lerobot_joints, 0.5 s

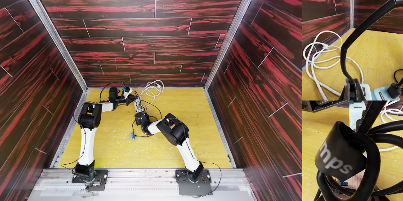R joints 45 126 64 29 24 14, 421 29 30, 83 26 -50, 30 -95 2, 49. L joints -10 137 89 31 60 14, 536 63 109, 31 -94 -17, -95 -32 2, 9. Camera -128 -64 891, 63 1 -78, 0 -100 -1
{"right_j1.pos": 44.9, "right_j2.pos": 126.0, "right_j3.pos": 64.1, "right_j4.pos": 28.8, "right_j5.pos": 24.1, "right_j6.pos": 14.1, "right_grip.pos": 52, "left_j1.pos": -9.7, "left_j2.pos": 137.2, "left_j3.pos": 89.2, "left_j4.pos": 30.9, "left_j5.pos": 60.4, "left_j6.pos": 14.0, "left_grip.pos": 9}

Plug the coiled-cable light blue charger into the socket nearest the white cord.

{"right_j1.pos": 45.0, "right_j2.pos": 126.0, "right_j3.pos": 64.2, "right_j4.pos": 28.8, "right_j5.pos": 24.2, "right_j6.pos": 14.4, "right_grip.pos": 5, "left_j1.pos": -9.6, "left_j2.pos": 138.4, "left_j3.pos": 89.3, "left_j4.pos": 31.1, "left_j5.pos": 60.8, "left_j6.pos": 14.4, "left_grip.pos": 0}
